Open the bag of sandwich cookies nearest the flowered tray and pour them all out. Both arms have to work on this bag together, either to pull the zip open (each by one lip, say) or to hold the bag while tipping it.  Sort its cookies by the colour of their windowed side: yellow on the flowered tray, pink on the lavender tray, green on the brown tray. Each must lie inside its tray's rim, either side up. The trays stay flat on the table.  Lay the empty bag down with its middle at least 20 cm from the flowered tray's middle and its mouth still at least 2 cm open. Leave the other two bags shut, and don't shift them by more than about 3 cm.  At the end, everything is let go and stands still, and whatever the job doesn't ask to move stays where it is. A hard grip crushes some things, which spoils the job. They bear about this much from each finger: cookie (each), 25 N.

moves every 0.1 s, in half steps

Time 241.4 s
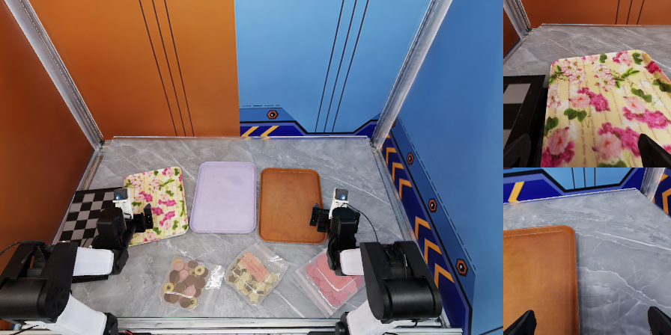C550 R566703379512540591599499487094 L402701380489542590599506509094

R481496504496494498460 L507492500502502489500
R462492509492486496460 L514486499503502478500
R421480514486472491460 L532470496508506454500
R391462521484462485475 L545452494512508436500
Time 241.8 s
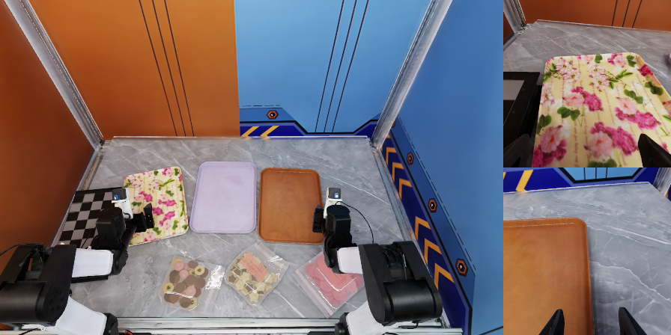C550 R559703380506545589600496495040 L404699379494541591599494509094

R365454513480452480484 L557440490512512419500
R356462500474448475500 L562440483508514407500
R355474476469446471500 L565448477502516402500
R357480462466444468500 L569452472495520399500
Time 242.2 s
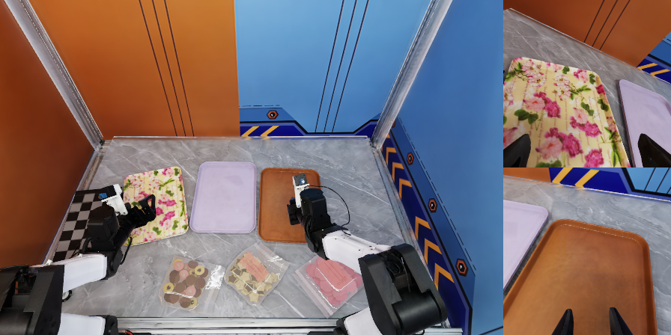C550 R534695382486553584596487524031 L412690378515533593589454502094

R364480441468442467500 L568458467490522403500
R369478431469442465500 L567460463485524406500
R380480419472444466500 L568462457481526407500
R390482412475444466500 L567462453476528408500
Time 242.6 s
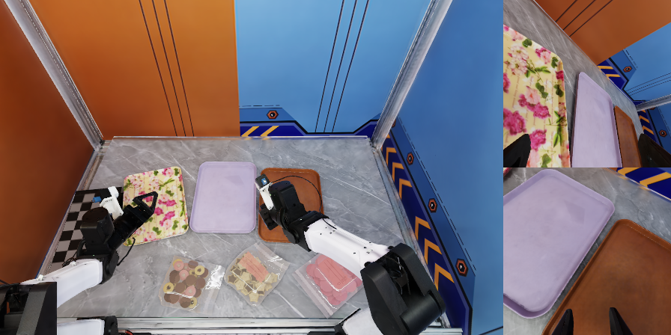C550 R511689374471565570581478554031 L421684374536526590559419499094

R400486400477444465500 L565466447472532409500
R405490389475442463500 L563468443469534411500
R413494376476440461500 L562472439464536415500
R421498370477438459500 L561468435464538417500
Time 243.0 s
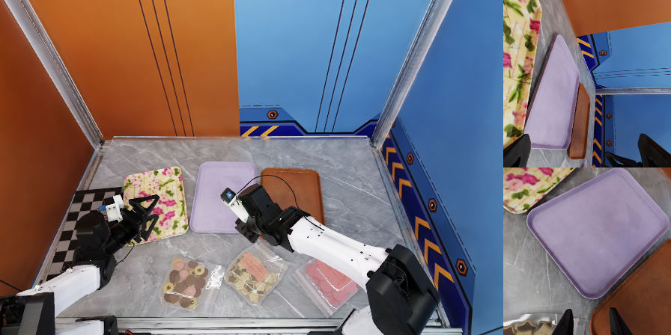C550 R493685358462575553557473578031 L429682366557520580520403509094

R438504359479438458500 L555466434466538423500
R450506353481436457500 L551466435466538431500
R467504352483438458500 L543468443472532446500
R479502354485438459500 L534470452478528457500
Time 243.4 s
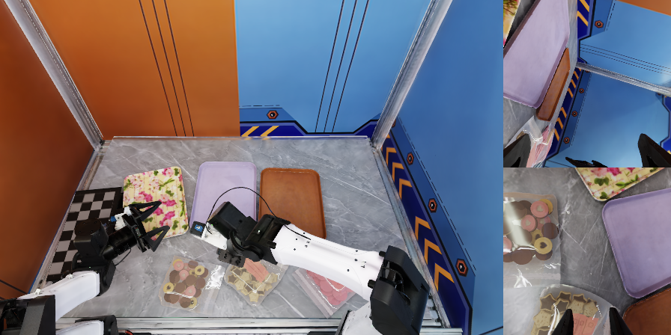C550 R481684337461585534522472593031 L436681358573512567491404527094

R495502379488448464500 L521474467488518474500
R504502402490458470500 L512478479495512484500
R513504443493476478500 L506482488501508492500
R515504469496486485500 L504486492504506495500
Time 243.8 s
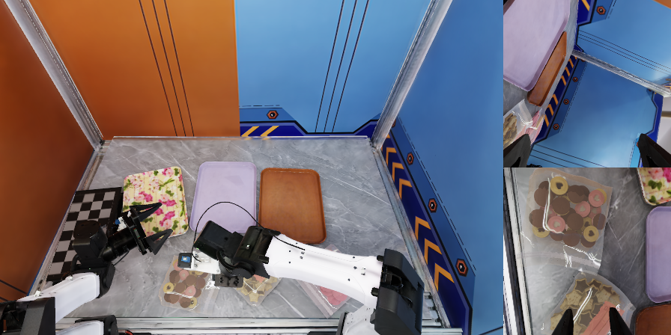C550 R480683323465591524500475597031 L438679356577509563484407533094

R510502487497494490500 L502488493506504498500
R508500491498496494500 L501492494
R504498492498496494500 L499494496
R502498493 L500496497
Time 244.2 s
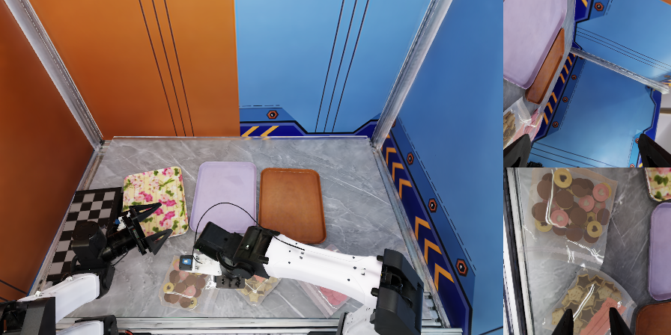C550 R481684322468592523498475597031 L438678355578507562484406531094

R501496494
R501498494
hold
hold
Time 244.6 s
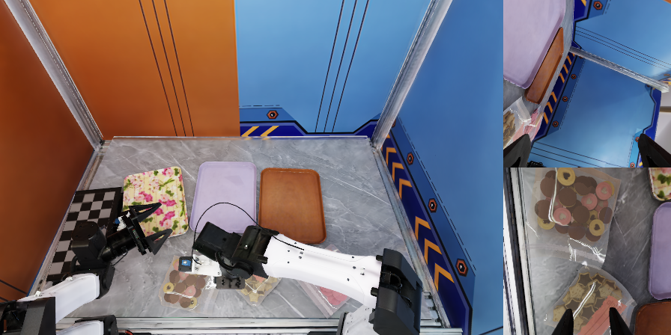C550 R481684322469592522497476597031 L438678355578507562484406531094

hold
hold
hold
R496506491508502501500
R493514478517504502500
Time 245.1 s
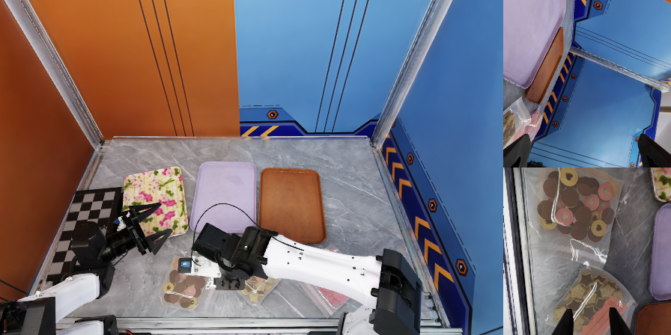C550 R480684320468592522495475597031 L438678355578507562484406531094

R488532454537510503500
R490546440554520502500
R488544434572528506500
R483536443582534514500
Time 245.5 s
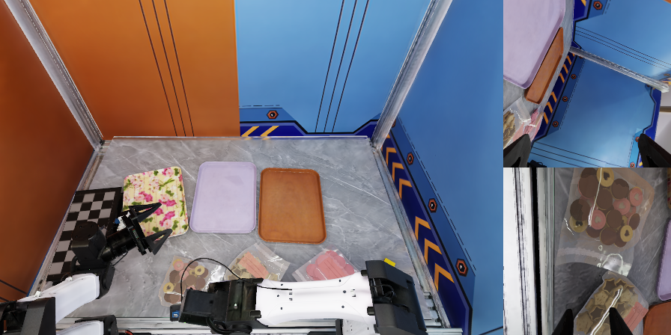C550 R478692304471586542490454588031 L438678355578506562484406530094

R484540462580538518500
R491544474578540517500
R499538496562534519500
R502530506547528520500
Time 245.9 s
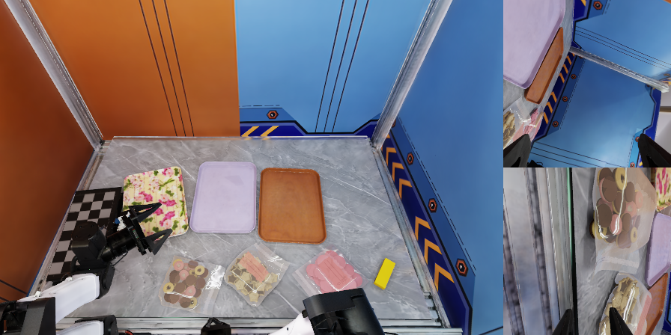C550 R475704293475568569497429570031 L438678355578506562484406530094

R502508519531520522500
R499500523522516519500
R501492522516510515500
R503492518513508510500
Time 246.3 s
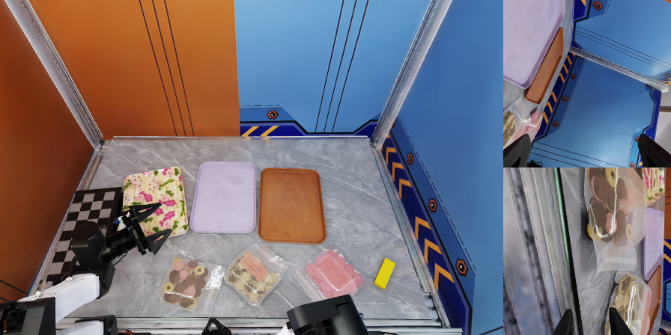C550 R475705294476562575506424565031 L438678355578506562484406530094

R505492516512506506500
R506494515511504504500
R506494515511504504500
R506494515510504503500
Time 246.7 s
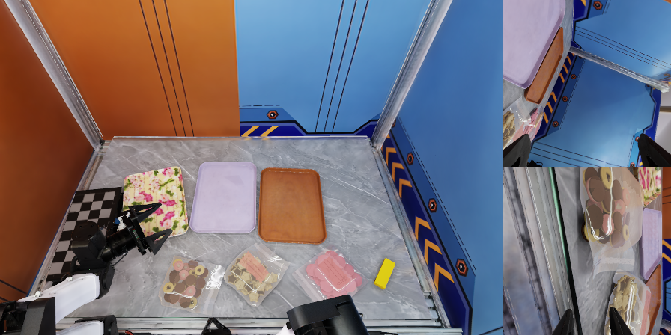C550 R474705295475560576508423564031 L438678355578506562484406530094

R508496514508504501500
R508500511507502500500
R509502508
R506504505
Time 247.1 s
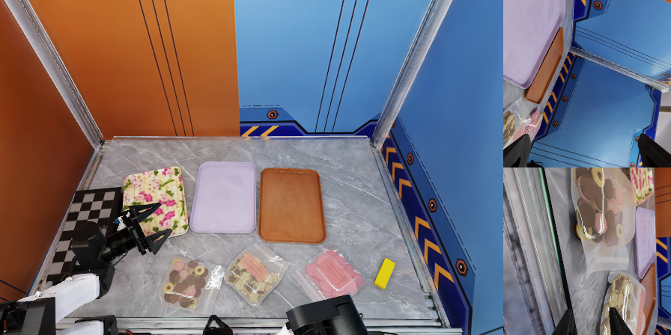C550 R475704296475557578509421561031 L438678355578506562484406530094

hold
hold
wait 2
R497506510
R495512516
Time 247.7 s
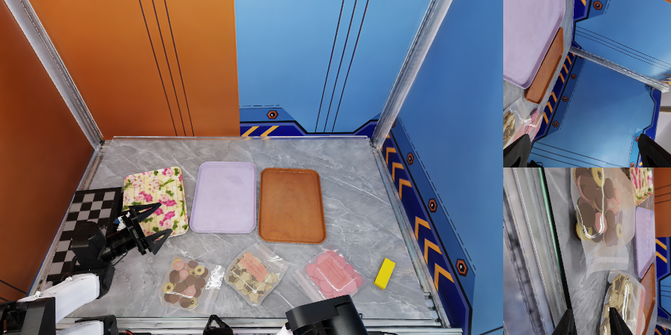C550 R475705296475557578509421561031 L438678355578506562484406530094

R488524534
R481534549
R479534548
R477530539
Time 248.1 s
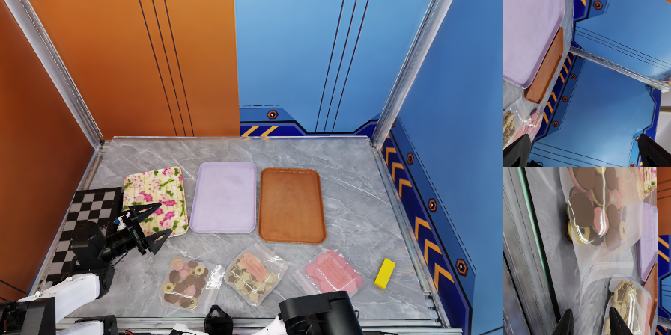C550 R475710304478557579509420560031 L438678355578506562484406530094

R475518523497494502500
R478514514497494502500
R482508506497496502500
R487508500
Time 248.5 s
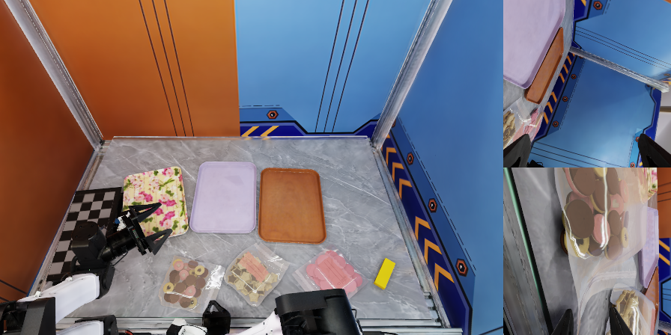C550 R473711307477556579509420560031 L438678355578507562484406530094

R492506499
R494504499
R494502499
R494502499
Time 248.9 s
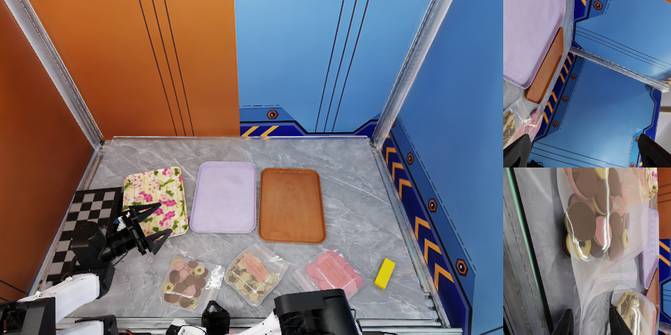C550 R473712307476556579509420560031 L438678355578507562484406530094

R496502498
R496502498
R496502498
R497502500497498500470
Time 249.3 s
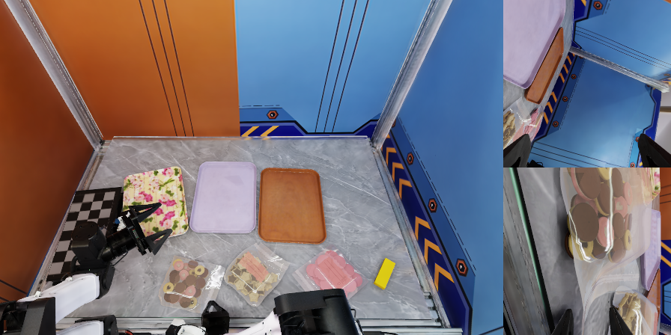C550 R472712307476558578508421561021 L438678355578507562484406530094

R497500500498500501470
R499498498500500500488
R500498500500500500493
R500498500500500500493
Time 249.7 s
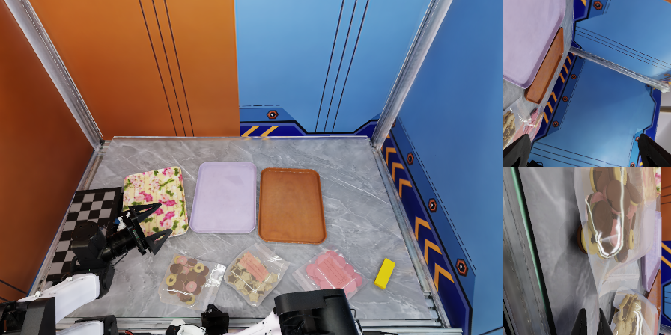C550 R472712307476558578508421561008 L438678355578507562484406530094

R500498500498500501493
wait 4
R502488499
R504478499499498498493
R510456497499496496493
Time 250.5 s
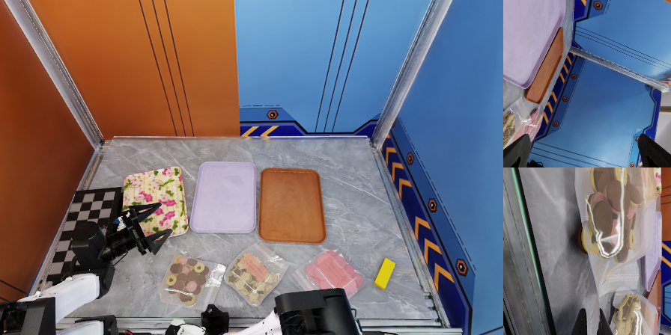C550 R472712306476558577507421561008 L438678355578507562484406530094

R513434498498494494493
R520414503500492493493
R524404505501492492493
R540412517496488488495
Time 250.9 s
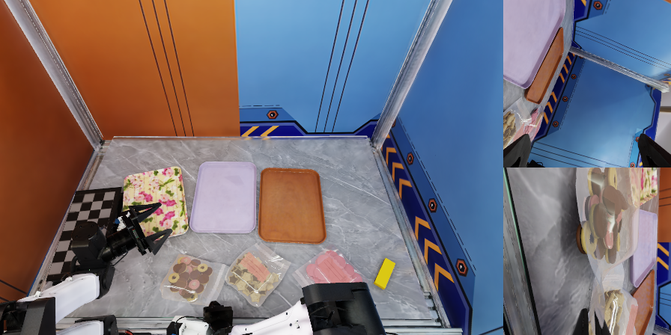C550 R476702307475562575503423564006 L438678355578507562484406530094

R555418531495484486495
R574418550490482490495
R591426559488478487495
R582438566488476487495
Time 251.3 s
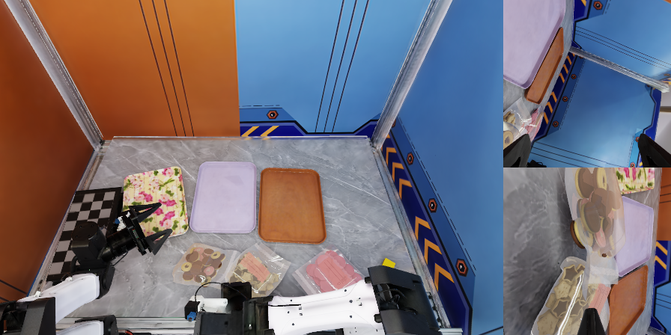C550 R488689316473567569498428570000 L438678355578507562484406530094

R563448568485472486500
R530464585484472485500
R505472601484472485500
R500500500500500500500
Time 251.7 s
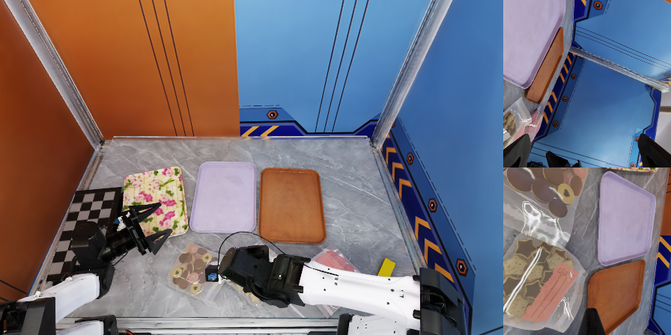C550 R497683332476574563494435575000 L438678355578507562484406530094

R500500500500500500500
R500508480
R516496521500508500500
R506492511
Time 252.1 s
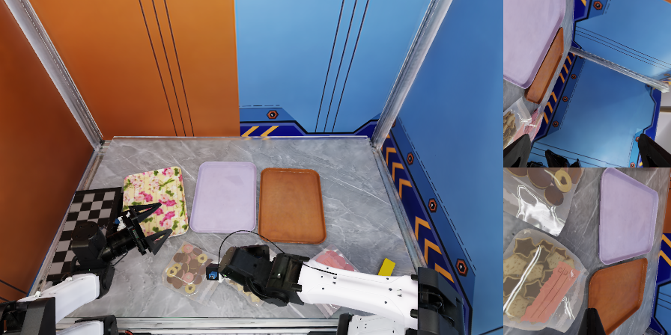C550 R497684331476575562494435576000 L438678355578507562484406530094

R497492500
R496492498
R496492498
R485498486505502504532
R475504473508506504532
R448518444514516509522
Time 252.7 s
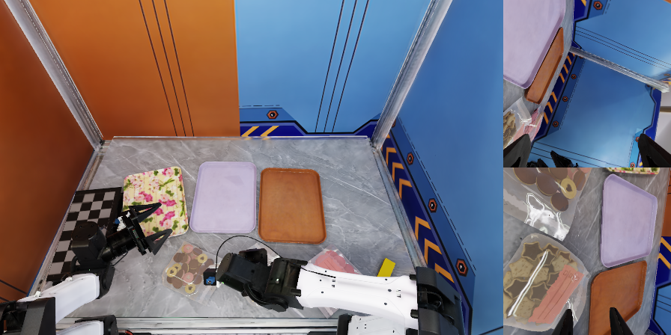C550 R495685327475574563494434575031 L438678355578507562484406530094

R428536424520530513500
R417540412526540518500
R417532415529548526500
R427528432531550529500
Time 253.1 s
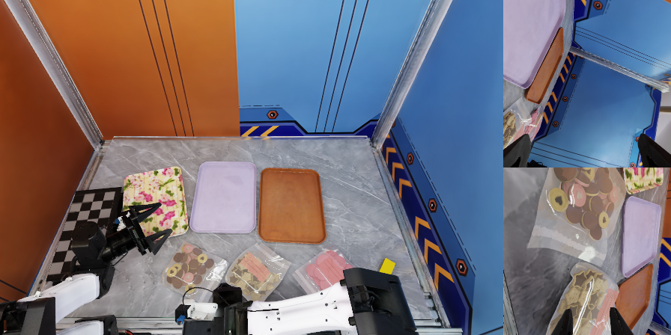C550 R480694310480568571502428570032 L438678355578507562484406530094

R438530444529548529500
R465536469524536522500
R484540489518526514500
R501530504514516509500
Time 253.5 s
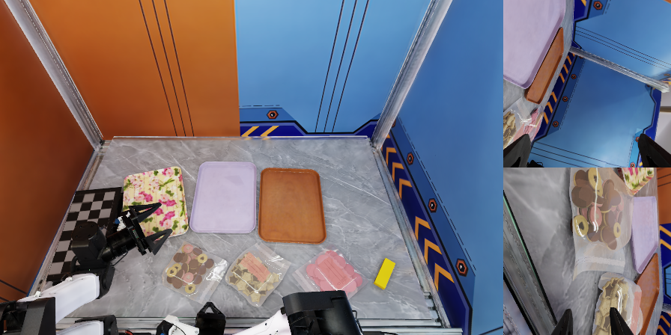C550 R472702303485561578518424563032 L438678355578507562484406530094

R498522507512510506500
R496510505511506504500
R495504504511504504500
R495500504510502503500
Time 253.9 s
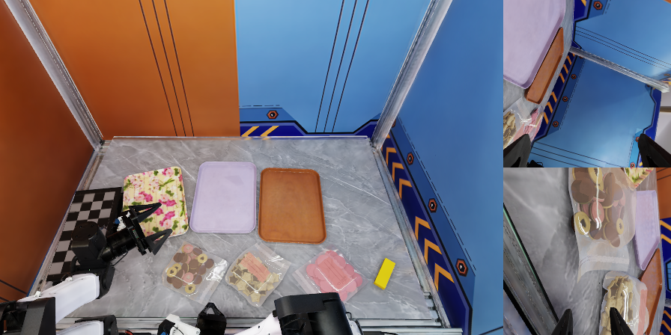C550 R473704303487560579522424561032 L438678355578507562484406530094

R495500504510502503500
R495500504508500501500
R495500504510500500500
R497500502508500501500
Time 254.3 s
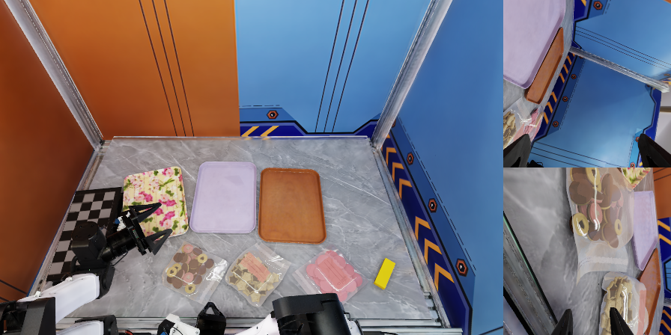C550 R472704303487558580522423560032 L438678355578507562484406530094

hold
hold
hold
hold
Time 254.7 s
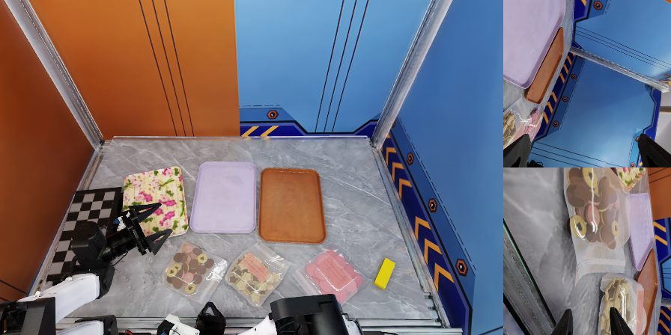C550 R472704303486556582523422558032 L438678355578507562484406530094

hold
hold
R498506507
R496510515
R494522532499502498500
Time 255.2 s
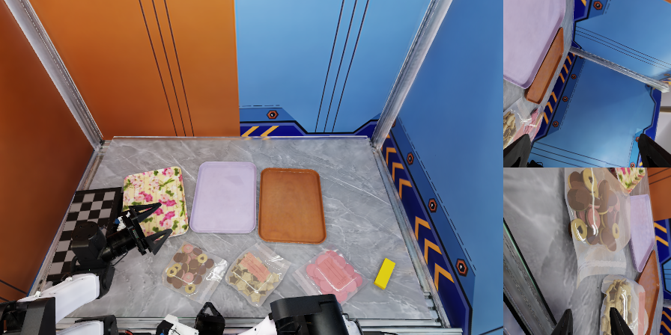C550 R471704303485556581524422558032 L438678355578507562484406530094

R493532545499504496500
R498538554500504493500
R501540552500502493500
R501536542500500493500
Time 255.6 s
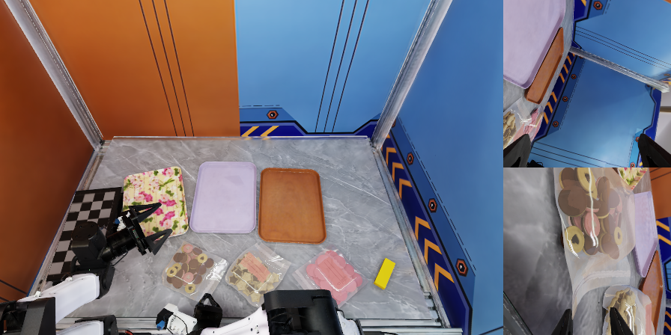C550 R469708310488556582526422557032 L438678355578507562484406530094

R501530534
R503528528
R507524522498498494500
R506518515
